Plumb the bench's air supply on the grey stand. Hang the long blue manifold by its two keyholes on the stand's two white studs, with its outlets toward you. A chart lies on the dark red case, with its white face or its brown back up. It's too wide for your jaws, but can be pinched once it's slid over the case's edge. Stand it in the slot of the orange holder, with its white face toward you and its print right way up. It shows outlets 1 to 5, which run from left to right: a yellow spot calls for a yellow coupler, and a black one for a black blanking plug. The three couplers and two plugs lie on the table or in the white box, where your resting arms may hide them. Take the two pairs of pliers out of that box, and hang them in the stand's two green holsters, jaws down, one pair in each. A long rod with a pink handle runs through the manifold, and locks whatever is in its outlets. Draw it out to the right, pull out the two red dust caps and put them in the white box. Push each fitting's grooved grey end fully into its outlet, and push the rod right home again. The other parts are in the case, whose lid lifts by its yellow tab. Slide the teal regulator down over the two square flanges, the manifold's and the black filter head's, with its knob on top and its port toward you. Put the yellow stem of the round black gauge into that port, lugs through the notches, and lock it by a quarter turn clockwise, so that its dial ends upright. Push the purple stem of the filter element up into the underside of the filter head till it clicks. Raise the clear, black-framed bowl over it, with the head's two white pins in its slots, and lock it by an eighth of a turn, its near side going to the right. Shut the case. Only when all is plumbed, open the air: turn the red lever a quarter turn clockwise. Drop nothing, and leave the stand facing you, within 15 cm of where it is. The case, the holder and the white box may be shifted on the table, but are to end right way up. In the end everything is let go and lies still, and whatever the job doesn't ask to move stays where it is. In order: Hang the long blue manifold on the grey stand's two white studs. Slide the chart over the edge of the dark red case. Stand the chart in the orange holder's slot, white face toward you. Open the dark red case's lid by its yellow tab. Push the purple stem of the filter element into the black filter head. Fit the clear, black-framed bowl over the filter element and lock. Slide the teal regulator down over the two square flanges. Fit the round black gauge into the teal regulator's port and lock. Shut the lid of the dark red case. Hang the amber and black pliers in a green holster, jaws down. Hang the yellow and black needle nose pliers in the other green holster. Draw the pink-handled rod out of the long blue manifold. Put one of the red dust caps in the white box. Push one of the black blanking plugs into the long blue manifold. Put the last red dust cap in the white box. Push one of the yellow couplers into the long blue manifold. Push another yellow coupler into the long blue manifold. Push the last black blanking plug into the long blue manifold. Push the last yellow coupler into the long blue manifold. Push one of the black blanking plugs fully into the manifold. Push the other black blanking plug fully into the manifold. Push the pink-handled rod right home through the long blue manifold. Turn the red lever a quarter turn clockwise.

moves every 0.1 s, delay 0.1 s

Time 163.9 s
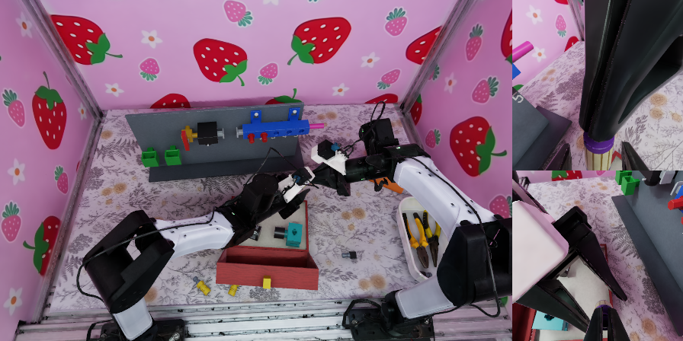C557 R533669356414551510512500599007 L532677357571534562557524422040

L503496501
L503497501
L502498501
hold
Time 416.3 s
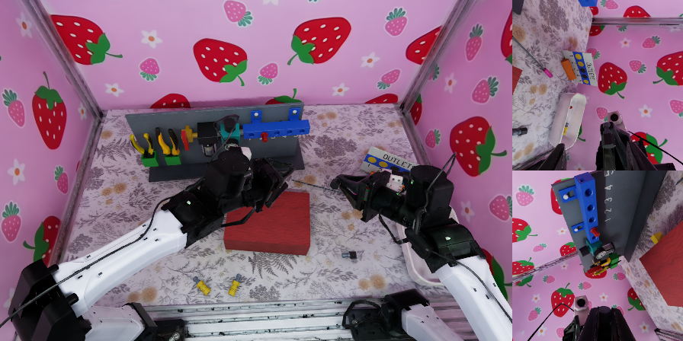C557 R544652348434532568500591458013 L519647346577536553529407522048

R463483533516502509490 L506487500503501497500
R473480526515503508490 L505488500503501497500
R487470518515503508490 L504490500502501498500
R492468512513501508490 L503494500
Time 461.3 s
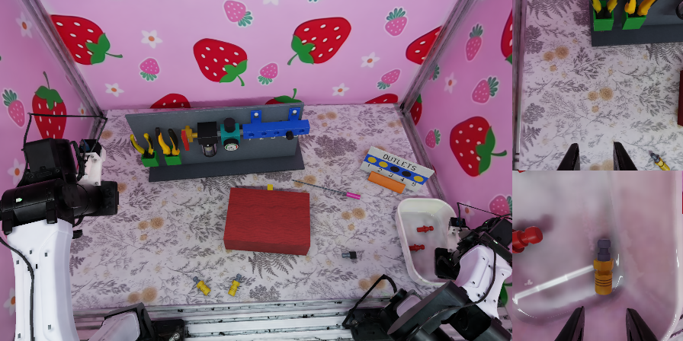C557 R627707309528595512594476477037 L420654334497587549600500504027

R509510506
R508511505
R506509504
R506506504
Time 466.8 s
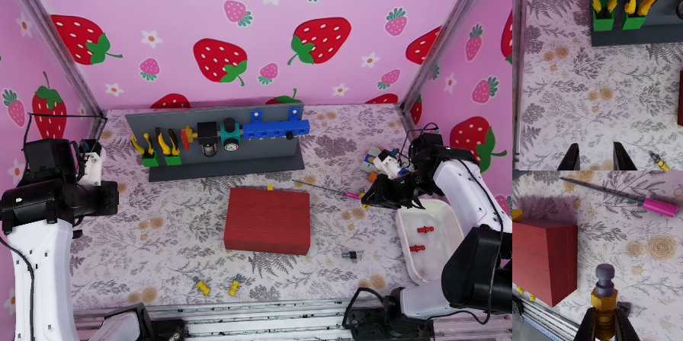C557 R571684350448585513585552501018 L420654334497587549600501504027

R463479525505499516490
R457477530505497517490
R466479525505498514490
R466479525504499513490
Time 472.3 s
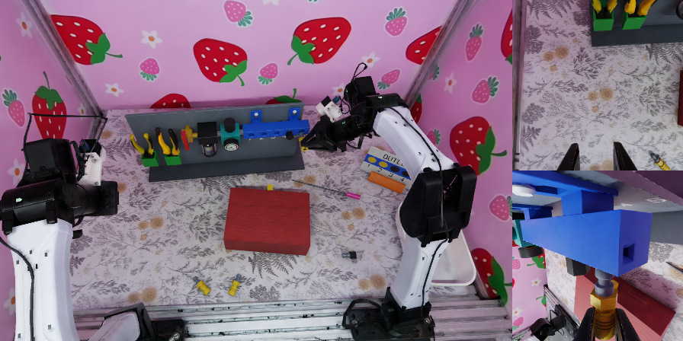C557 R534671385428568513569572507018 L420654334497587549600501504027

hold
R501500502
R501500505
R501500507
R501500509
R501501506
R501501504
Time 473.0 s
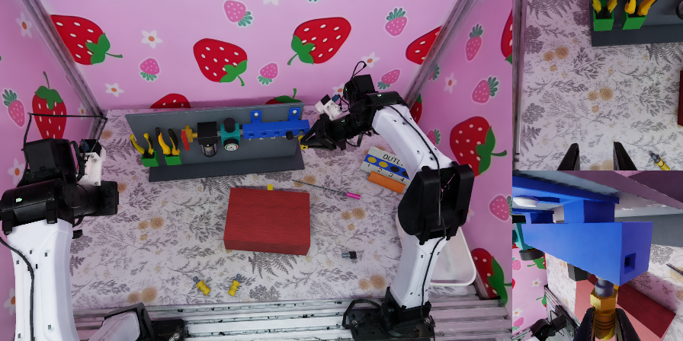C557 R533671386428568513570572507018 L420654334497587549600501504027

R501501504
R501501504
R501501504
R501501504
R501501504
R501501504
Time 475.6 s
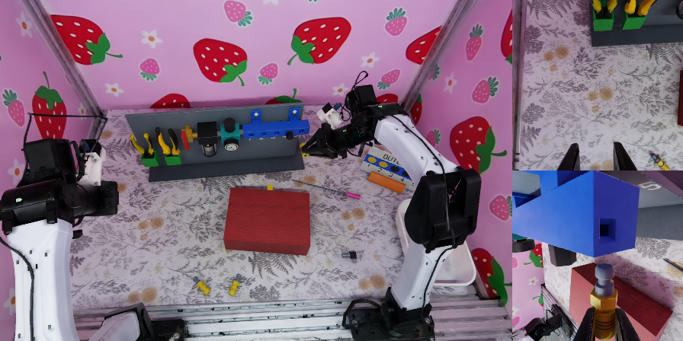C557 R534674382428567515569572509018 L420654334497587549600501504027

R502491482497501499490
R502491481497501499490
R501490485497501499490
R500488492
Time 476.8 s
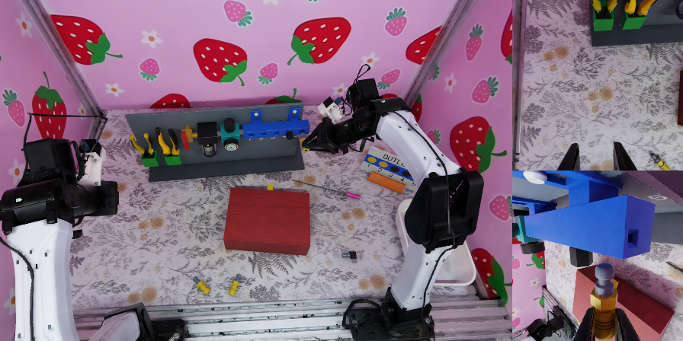C557 R534670383428568516569571510018 L420654334497587549600501504027

R501505498496500499490
R501505498496500499490
R501504498496500499490
R501504498
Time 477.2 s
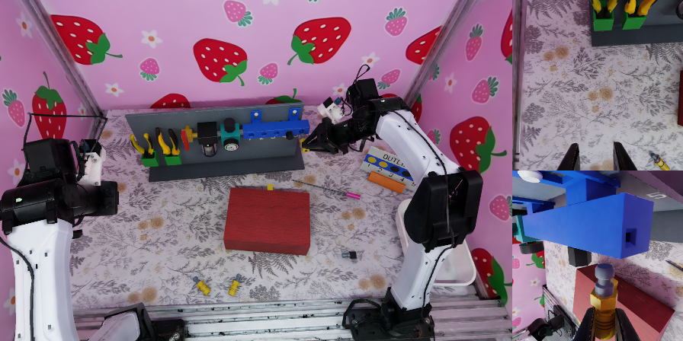C557 R534671383428568514570571508018 L420654334497587549600501504027

R501502498
hold
hold
hold
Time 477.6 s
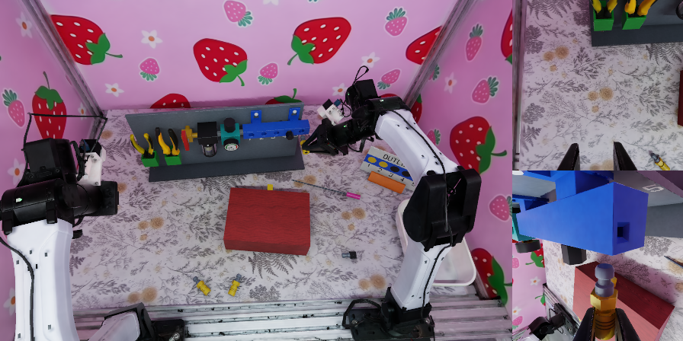C557 R534671382429569513570571507018 L420654334497587549600501504027

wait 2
R499499504
R498499507
R498499509
R498500505
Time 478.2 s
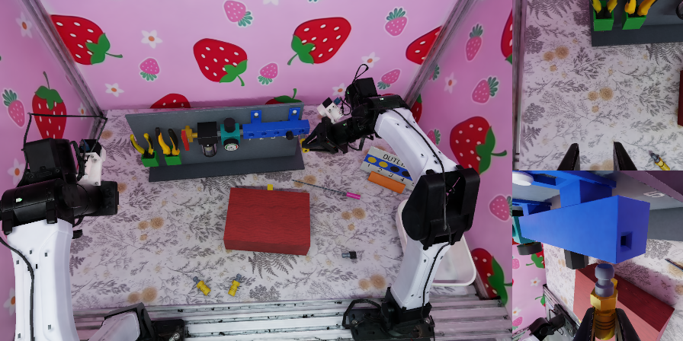C557 R534671384429569514570571508018 L420654334497587549600501504027

hold
hold
hold
hold
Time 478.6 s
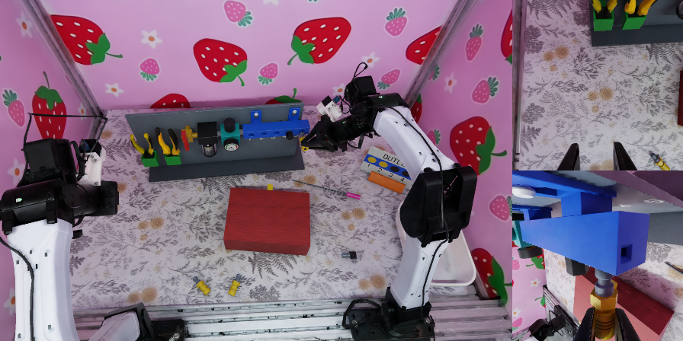C557 R534671385429569513570571507018 L420654334497587549600501504027

hold
R499500502
R499500504
R499500506
R499501506499500500490
R500501504
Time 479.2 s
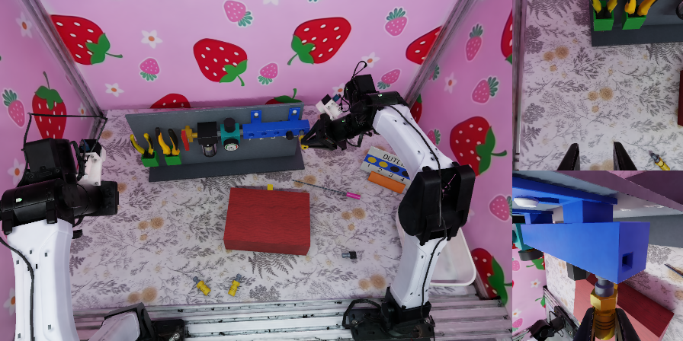C557 R534671386429569513570571507018 L420654334497587549600501504027

R500501502
hold
R500501502
R500501502
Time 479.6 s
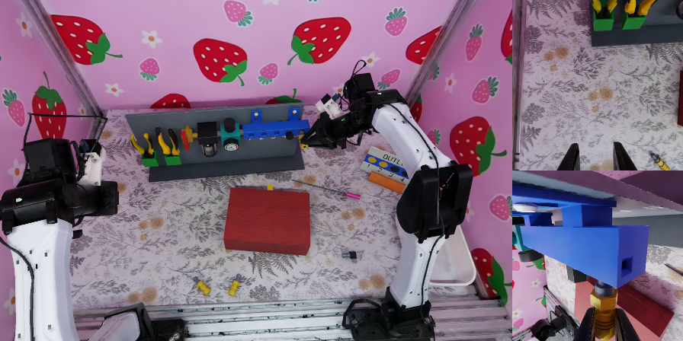C557 R534670386429569512570571507018 L420654334497587549600501504027

R500501502
R500501502
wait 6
R499501502
R500501503
R500501506
R500501508
R499501510
R499500508
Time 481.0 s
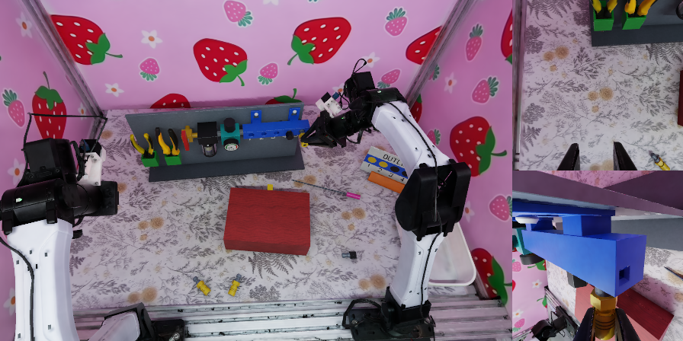C557 R534671390428568514569572507018 L420654334497587549600501504027

R499500504
R500500503
hold
R500500502
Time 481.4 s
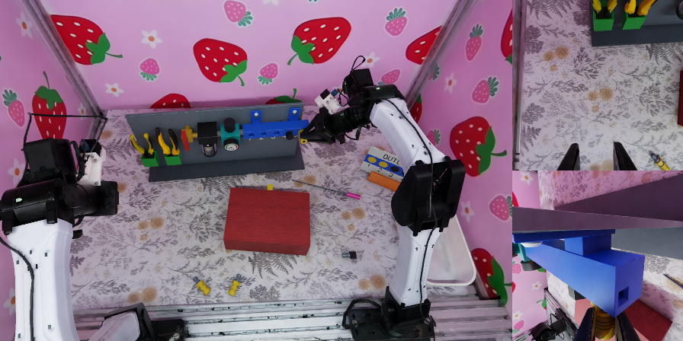C557 R533670391428569513570571507018 L420654334497587549600501504027

R500501502
R500501502
R500501502
R500501502
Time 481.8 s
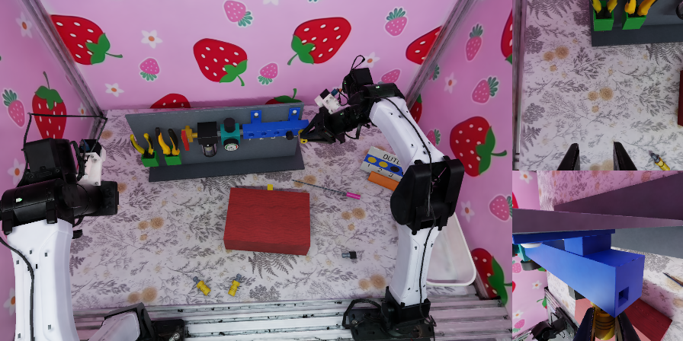C557 R533670391428569512570571507018 L420654334497587549600501504027

R500501502
R500501502
R500501502
R500501502
R500501502
R500501502
R500501502
R500501502
hold
R500500502500501500514
R500500502500501500510
R500500502500501500508
R501496495
R502494492
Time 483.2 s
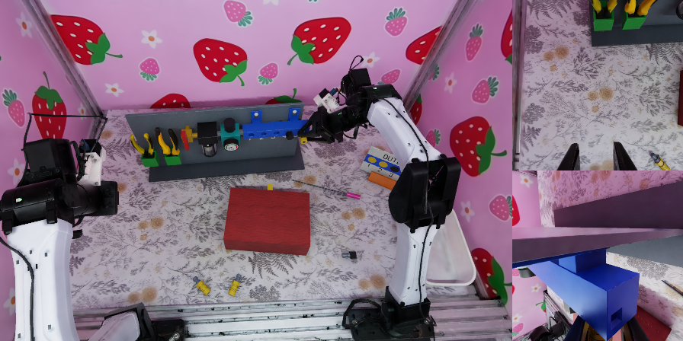C557 R533672394428568514569572507028 L420654334497587549600501504027

R502495492
R502495492
R502495492
R502495493
R502495493
R501495494
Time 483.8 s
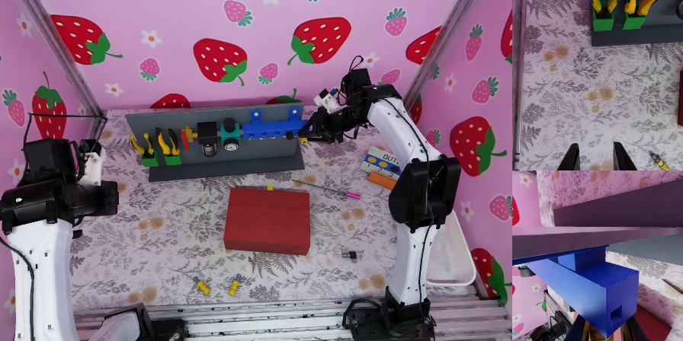C557 R533672393429569513570571506028 L420654334497587549600501504027

R500496496
R500496499
R499496501
R499497502
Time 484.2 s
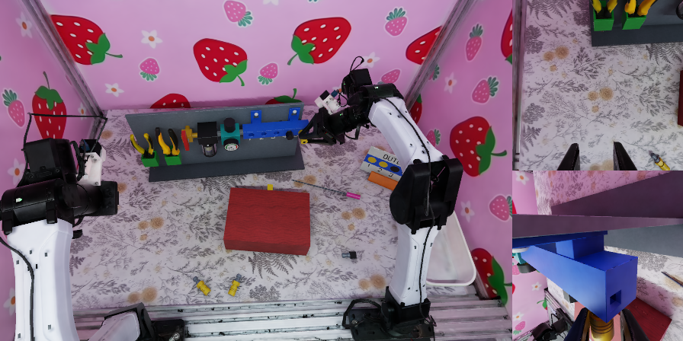C557 R534671391429570512571571505028 L420654334497587549600501504027

R499498502
R499499502
R498499502
R498499502
R499499502
hold
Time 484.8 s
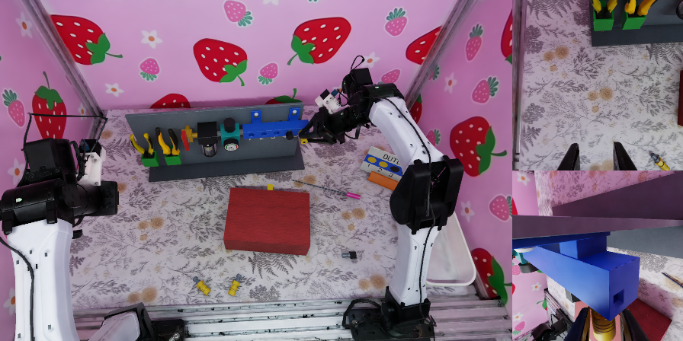C557 R534671392429569513570571505027 L420654334497587549600501504027

hold
hold
hold
hold
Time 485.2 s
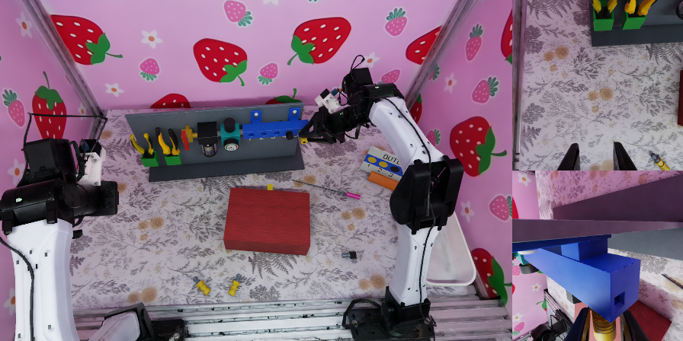C557 R534671392429569513570571506027 L420654334497587549600501504027

R503497499
R507494498
R510482494502498499500
R513470489503497497500
R496457479510493493500
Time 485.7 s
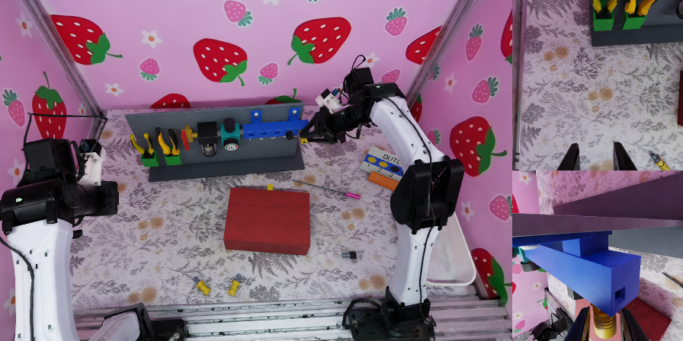C557 R535668391429569513570571507027 L420654334497587549600501504027

R477452469515490490500
R469466461516490487500
R465481460515490487500
R473499465513493487500
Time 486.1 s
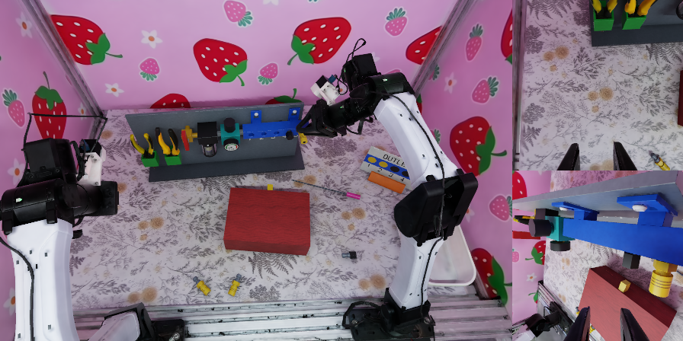C557 R525652379431571516572564527027 L420654334497587549600501504027

R487509485509497489500
R488514489510498489500
R485515486512498490500
R480515475513496489500
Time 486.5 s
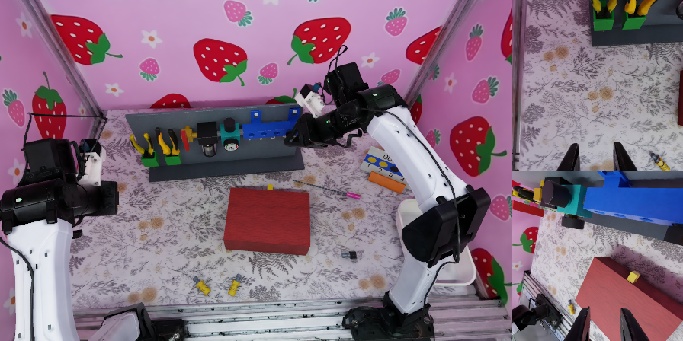C557 R520655370437575518576555536027 L420654334497587549600501504027

R483506483512497492500
R484504488514498493500
R484509487514499493500
R482516479513499491500
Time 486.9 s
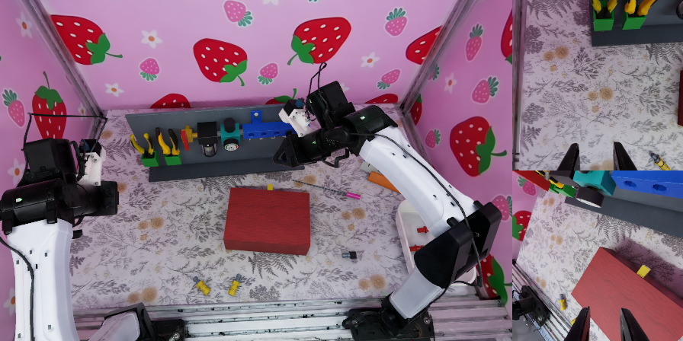C557 R514657360440577522576545547027 L420654334497587549600501504027

R484510485511499493500
R484508488512500494500
R484510488513500493500
R483515481514500492500
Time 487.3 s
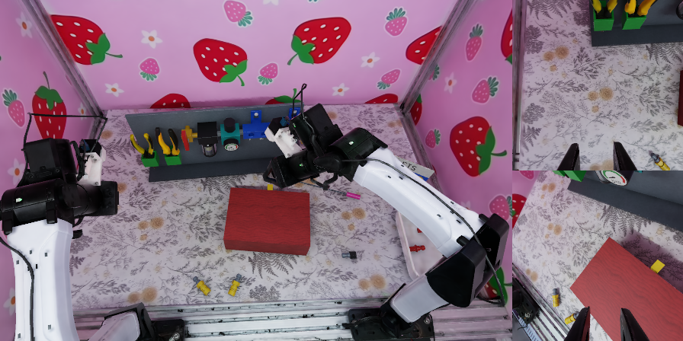C557 R508660350443578526575536556027 L420654334497587549600501504027

R484511485511500494500
R486510487512501495508
R485511487513502495508
R483515481513501493505
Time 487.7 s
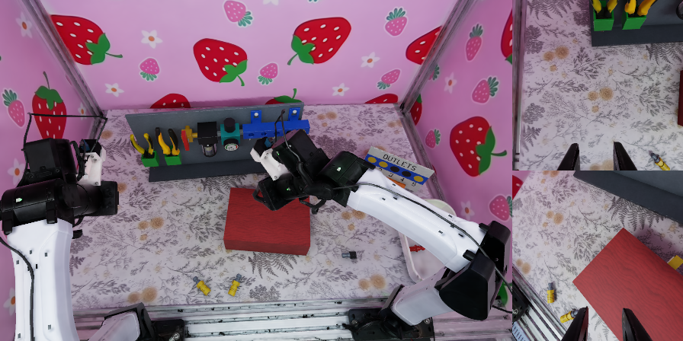C557 R502665341446579529573526563035 L420654334497587549600501504027

R484511485511501495500
R485511489511502495500
R486512488512503496500
R484515482512502495500
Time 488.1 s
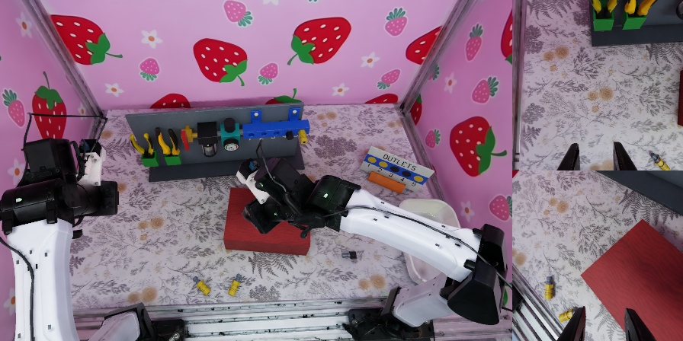C557 R496669331449579533570517569035 L420654334497587549600501504027

R486511485510502496500
R486512487510503497500
R486515487510504497500
R484523481510504496500
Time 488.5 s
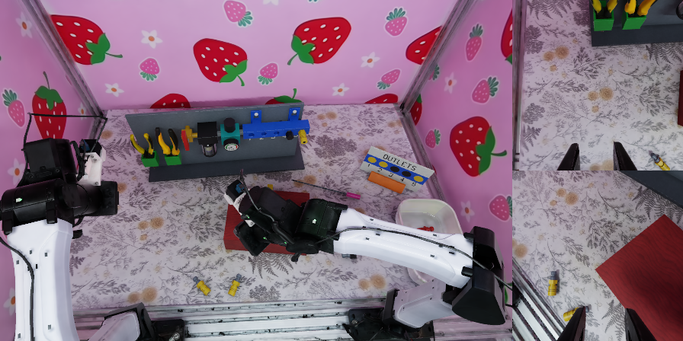C557 R492672322449578536568510573035 L420654334497587549600501504027

R486520485508503496500
R487524487507505497500
R487528487506506497500
R486533481506505497500
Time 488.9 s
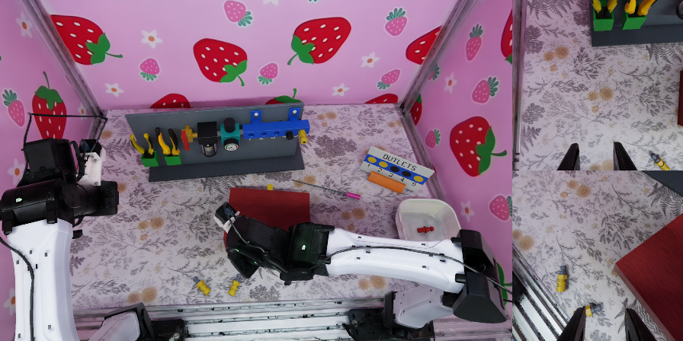C557 R487677313450577538566506575035 L420654334497587549600501504027

R487528485505504497500
R488529486505505498500
R488529486505506499500
R487534480505506499500
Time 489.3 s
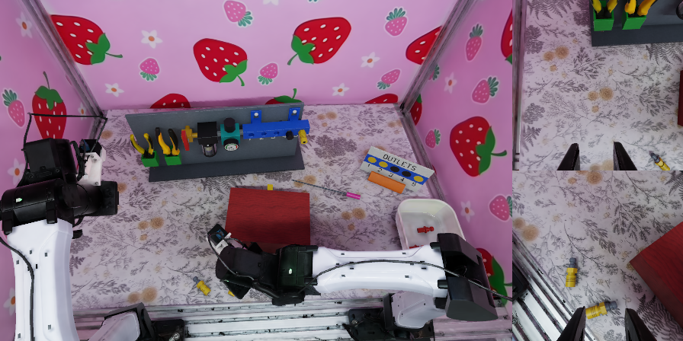C557 R484683305450578539565504576035 L420654334497587549600501504027

R490530484504505498500
R490530486504506499500
R489529486504507500500
R489532483505506499500
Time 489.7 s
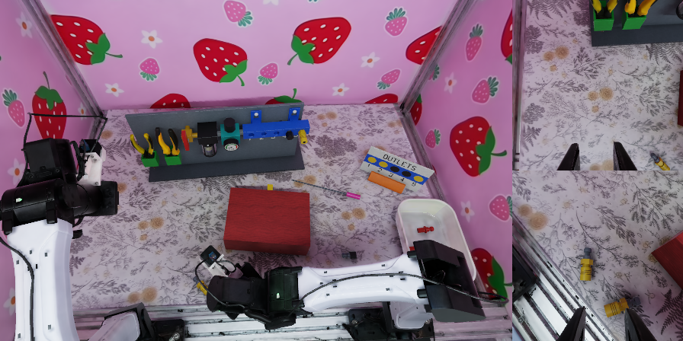C557 R480691296450578539565504576035 L420654334497587549600501504027

R491531483504505498500
R492529495504506499500
R491525504505506500500
R491523508505506500500
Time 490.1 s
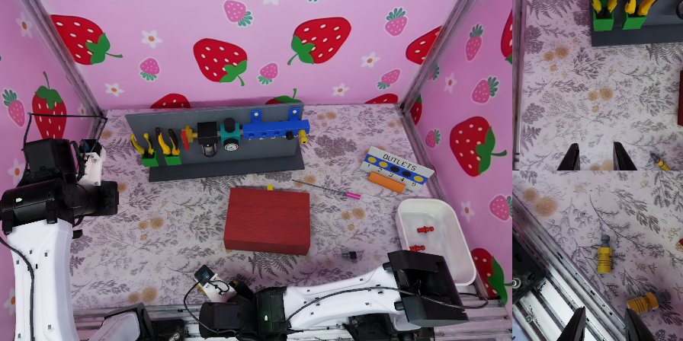C557 R477698290451578539566504575035 L420654334497587549600501504027

R492522507505505499500
R494520506505504499500
R494517506505504499500
R495515508505504500500
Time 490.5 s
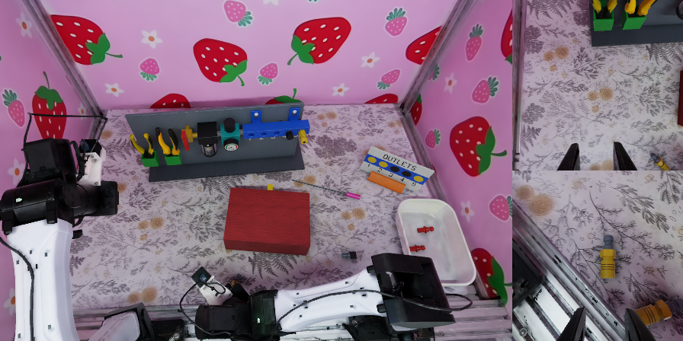C557 R475703290452578539566504575035 L420654334497587549600501504027

R495515510505504499500
R495515512505504499500
R497514512505504498500
R498512510505503498500
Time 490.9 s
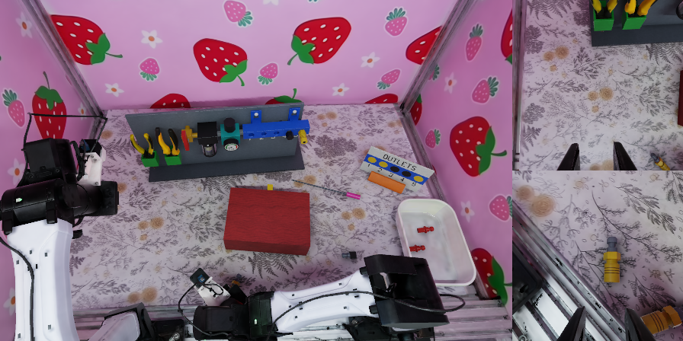C557 R474705290451578539566504575035 L420654334497587549600501504027

R499509509505503499500
R499509509505503499500
R500509509505503498500
R501510510505503497500
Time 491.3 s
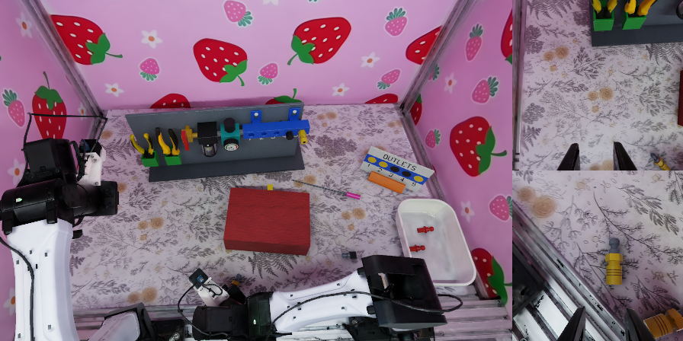C557 R473705290450577540567504575035 L420654334497587549600501504027

R502509509504503497500
R500504506503502499500
R499499504
R498497501
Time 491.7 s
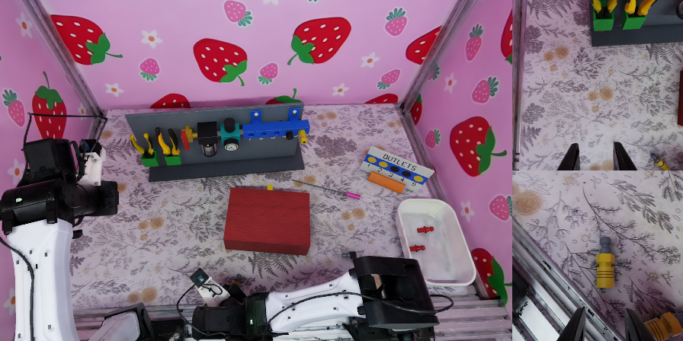C557 R474707292453577544568500573035 L420654334497587549600501504027

R498498500
hold
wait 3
R495506504
R491512508
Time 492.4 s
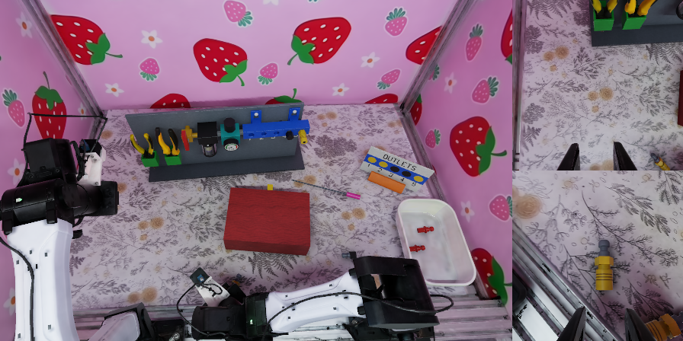C557 R473707293453576544568500573035 L420654334497587549600501504027

R492513508
R492514507
R491511505
R490510504
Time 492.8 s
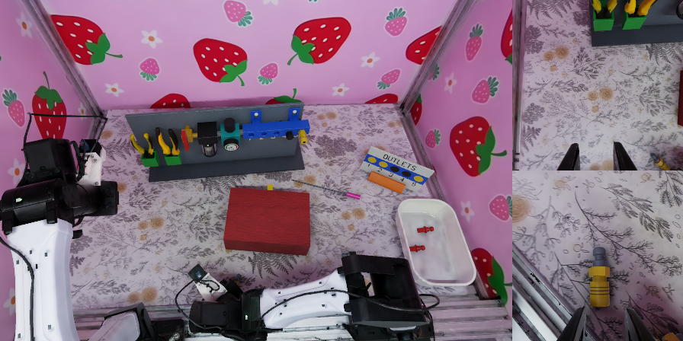C557 R471711296454576546569499572035 L420654334497587549600501504027

R492509502
R494508501
R494507500498498501500
R493508501
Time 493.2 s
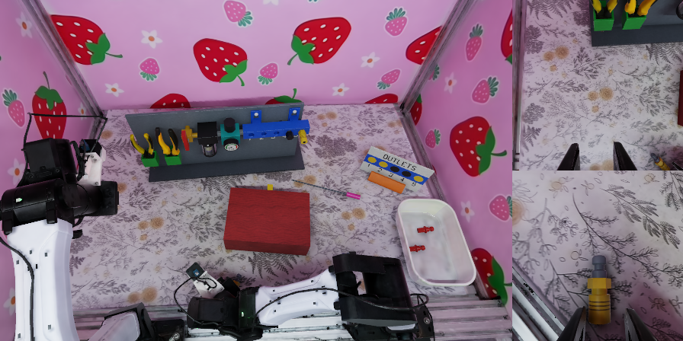C557 R470714298454576546569499572035 L420654334497587549600501504027

R493509501
R494508500
R496506499
R497504498
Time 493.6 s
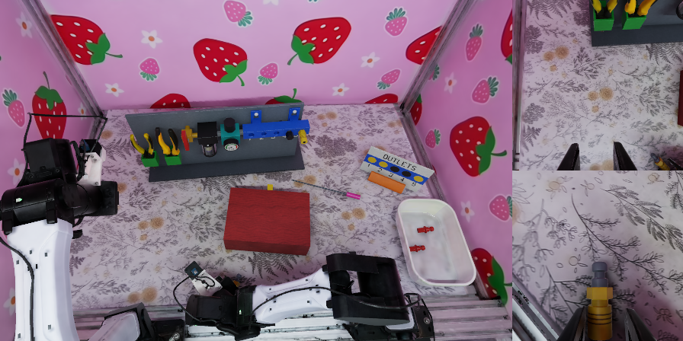C557 R468715299453576546569499572035 L420654334497587549600501504027

R497503497
R498503497
R499503497
R499503497
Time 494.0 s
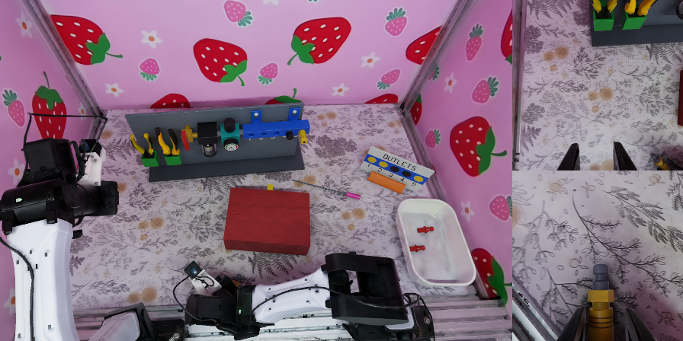C557 R468715299453576545569499573035 L420654334497587549600501504027

R499503497
R500502498
hold
hold
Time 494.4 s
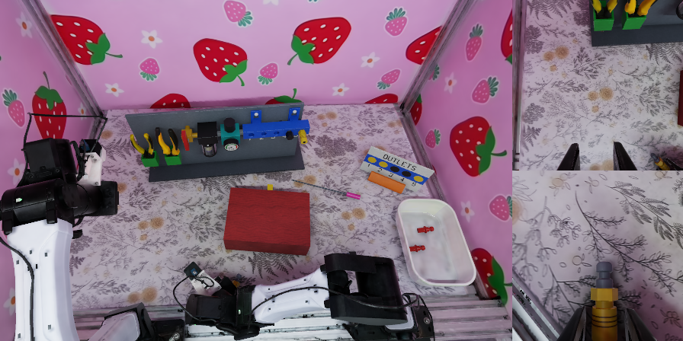C557 R468716298453576544568500573035 L420654334497587549600501504027

hold
hold
R500500501500500500465
R500500501500500500465
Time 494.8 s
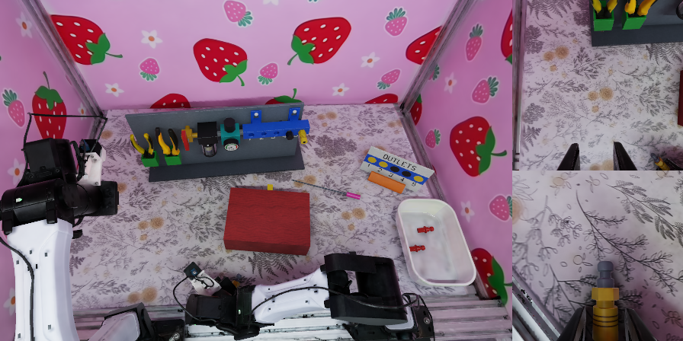C557 R468716298453577544568500573018 L420654334497587549600501504027

R500500500500500500483
R500500500500500500483
R500500500500500500483
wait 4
R500495500
R500491500
R500479500
R501467500
R505454505500502500490
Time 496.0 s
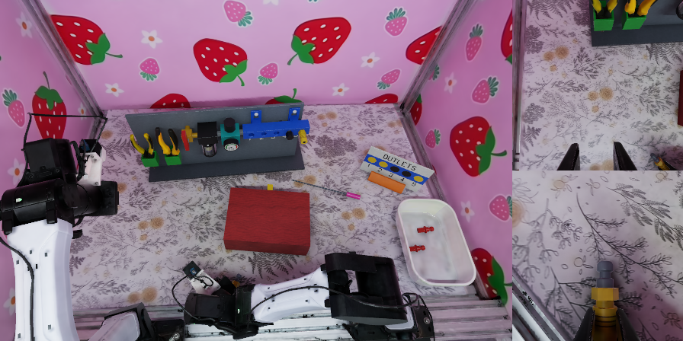C557 R467715298453577543568500573018 L420654334497587549600501504027

R508442511500504500490
R517441527501510501490
R525446541501515500490
R532459545501517498490
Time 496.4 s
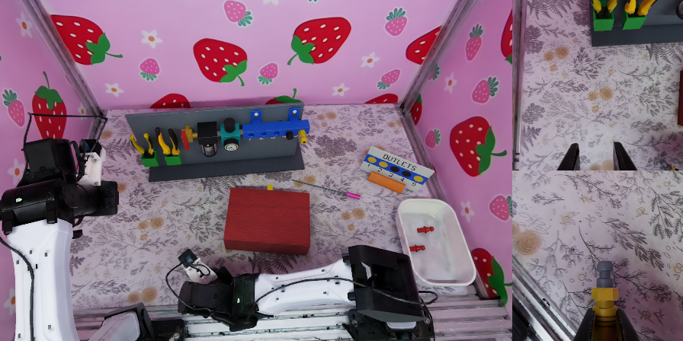C557 R468699305453576546572502569018 L420654334497587549600501504027

R532467543501518497490
R530470537501516498490
R529469536501516499490
R528467536501516500490
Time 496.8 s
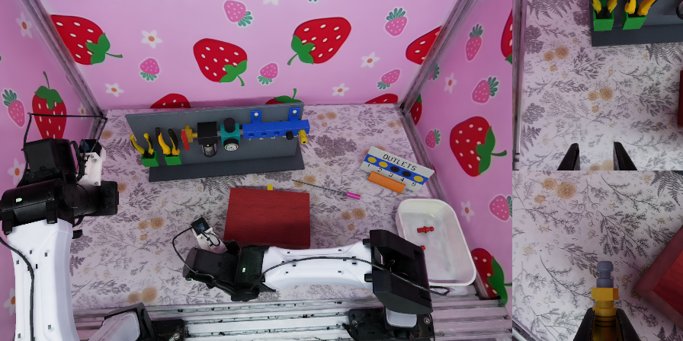C557 R474693317462577552581501558018 L420654334497587549600501504027

R528465538502517500490
R528466538502517500490
R529469538502517500490
R530470538502517500490
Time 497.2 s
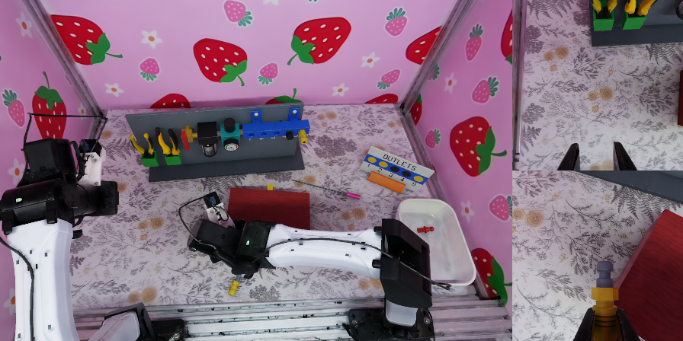C557 R480685331472577557590501543018 L420654334497587549600501504027

R531473538502517500490
R530475538502516499490
R530478537502516499490
R529481538502514498490
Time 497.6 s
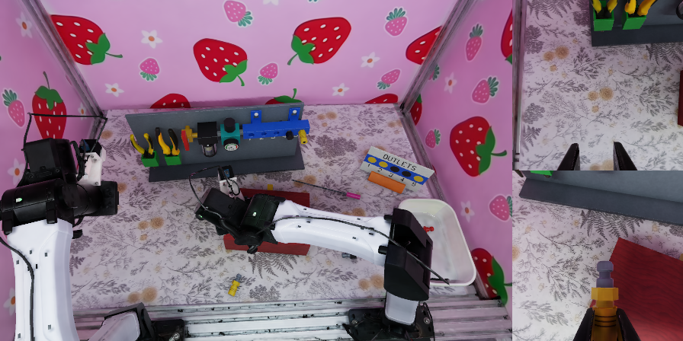C557 R486678344480576562596503528018 L420654334497587549600501504027

R529487538501513497490
R528492538500511496490
R527496538500508495490
R526497536500506495490
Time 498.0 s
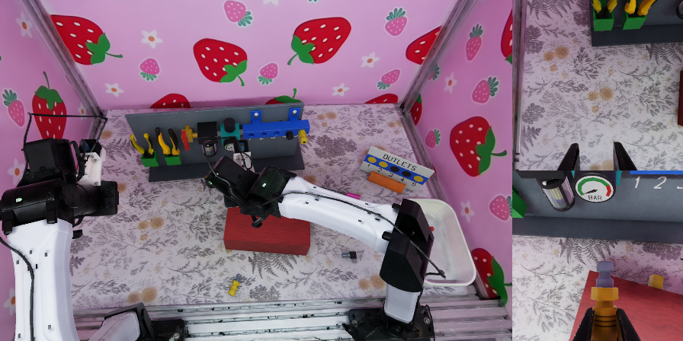C557 R493673358487575565599504515018 L420654334497587549600501504027

R522496533500503496490
R515497521499501497490
R508499517499499497490
R503501515499498497490
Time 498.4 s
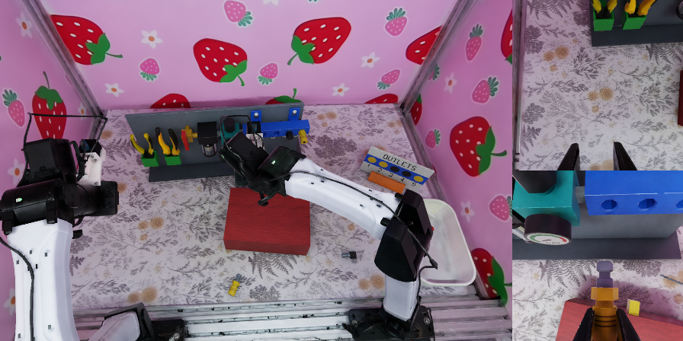C557 R499671369491574567599503510018 L420654334497587549600501504027

R501502515498498497490
R500502511498498498490
R502501510
R502501507
